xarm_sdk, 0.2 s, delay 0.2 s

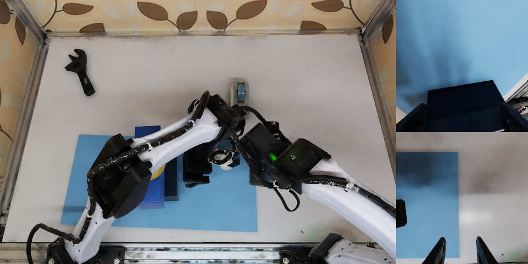R 205 -160 114, 24 -1 -97, -4 -100 0, 34. L 230 35 63, -20 31 -93, -98 -7 19, 85. Camera -2 -1 857, 40 1 -92, 0 -100 -1
right.set_servo_cartesian([204.5, -160.2, 113.7, 179.8, -13.7, -2.4])
right.set_gripper_position(314)
left.set_servo_cartesian([230.2, 35.3, 62.6, 168.2, 18.7, -89.9])
left.set_gripper_position(774)

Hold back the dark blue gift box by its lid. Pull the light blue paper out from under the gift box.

right.set_servo_cartesian([204.7, -160.0, 113.8, 179.8, -13.7, -2.4])
right.set_gripper_position(311)
left.set_servo_cartesian([228.2, 37.3, 63.6, 167.8, 19.5, -90.0])
left.set_gripper_position(764)
